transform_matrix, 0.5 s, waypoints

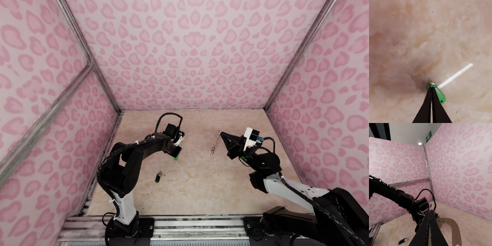R 297 -106 301, 58 74 34, 81 -55 -18, 2. L 368 117 26, 24 -23 -94, -58 -81 5, 2. Camera -49 60 800, 64 0 -77, -1 -100 -1
right matrix: -0.049 0.814 0.579 0.297 -0.380 -0.551 0.743 -0.106 0.924 -0.183 0.337 0.301; gripper: 0.002
left matrix: 0.778 -0.579 0.244 0.368 -0.534 -0.814 -0.230 0.117 0.331 0.049 -0.942 0.026; gripper: 0.002

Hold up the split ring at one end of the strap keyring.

right matrix: -0.050 0.815 0.578 0.297 -0.380 -0.551 0.743 -0.106 0.924 -0.182 0.337 0.301; gripper: 0.000
left matrix: 0.766 -0.587 0.262 0.368 -0.542 -0.809 -0.228 0.119 0.346 0.033 -0.938 0.065; gripper: 0.000
